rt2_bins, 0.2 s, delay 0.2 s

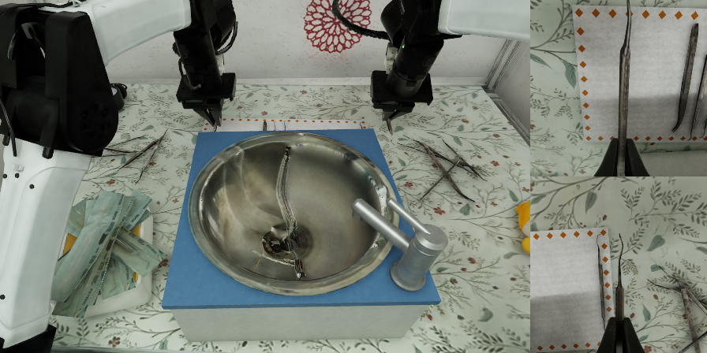R 487 -217 95, 33 -4 -94, -10 -100 1, 6. L 470 134 93, 14 -6 -99, -3 -100 5, 6. Camera -71 13 486, 70 3 -72, 3 -100 -2

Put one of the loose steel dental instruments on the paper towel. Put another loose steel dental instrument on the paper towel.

0 130 138 119 128 128 131 255 128 114 121 128 128 126 255
